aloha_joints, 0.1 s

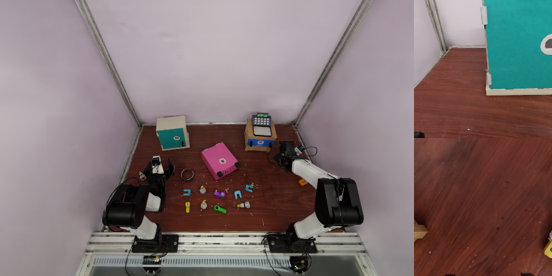R joints 2 90 52 -16 20 51, 386 -358 77, 54 -34 -77, -76 -59 -27, 46. L joints -3 90 9 73 -15 3, 356 329 111, 97 21 -13, 20 -98 -8, 96. Camera -112 59 873, 64 1 -77, 0 -100 -2
[-0.053, 1.567, 0.164, 1.281, -0.261, 0.050, 1.00, 0.042, 1.569, 0.912, -0.288, 0.353, 0.898, 0.48]

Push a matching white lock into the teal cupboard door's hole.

[-0.053, 1.567, 0.164, 1.281, -0.261, 0.050, 1.00, 0.053, 1.707, 1.189, -0.856, 0.495, 1.314, 0.48]
